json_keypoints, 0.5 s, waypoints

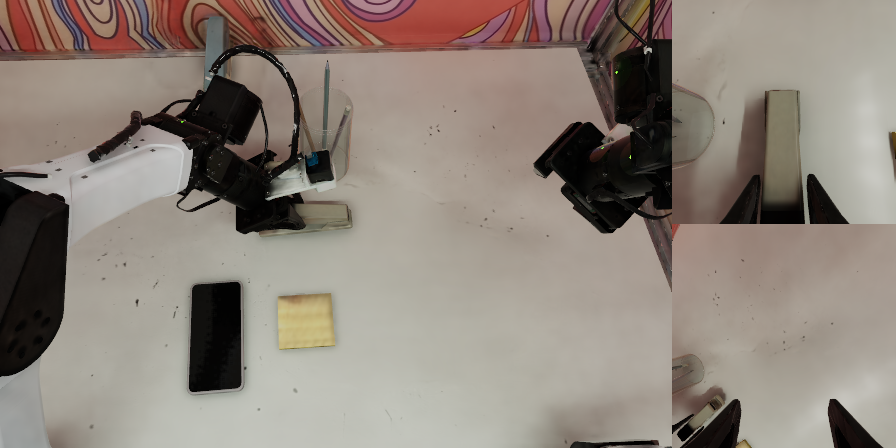R 335 -304 180, 41 1 -91, -64 -71 -30, 64. L 375 25 49, 5 -60 -80, -100 -5 -3, 33. Camera 0 5 723, 47 -5 -88, -3 -100 4
{"right": {"points": [286.0, -305.4, 289.4, 362.2, -274.5, 192.4, 308.4, -333.6, 167.5]}, "left": {"points": [369.1, 97.5, 144.4, 348.9, 23.9, 48.1, 401.9, 26.7, 49.5]}}

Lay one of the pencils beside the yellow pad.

{"right": {"points": [288.0, -307.2, 290.3, 366.3, -278.9, 194.2, 312.0, -338.2, 169.3]}, "left": {"points": [363.7, 98.3, 133.0, 324.2, 26.1, 35.8, 409.5, 30.1, 35.6]}}
